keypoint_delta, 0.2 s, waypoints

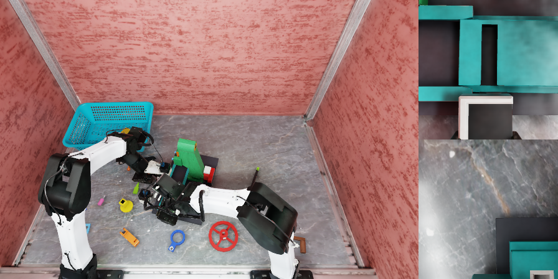R -160 827 332, -50 86 11, 25 2 97, 22. L -197 829 465, 47 88 -11, -23 0 -97, 33. Camera 882, 1 78 63, 100 -1 0

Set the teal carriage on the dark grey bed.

R500505496503500505500500495 L503505500501500508497499498
